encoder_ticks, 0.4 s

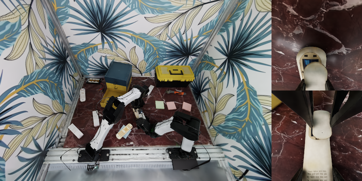R joints 61 106 35 27 33 27, 262 -14 15, 75 25 -61, 33 -94 2, 43. L joints -41 135 116 -72 1 -61, 338 5 42, -5 2 -100, 33 -94 -3, 28. Camera -113 76 901, 60 -6 -80, -3 -100 5
2747,3254,2447,2350,2426,2353,43,1577,3589,3365,1234,2055,1352,28

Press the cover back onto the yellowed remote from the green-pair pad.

2747,3254,2447,2349,2427,2352,0,1593,3548,3309,1278,2073,1371,22
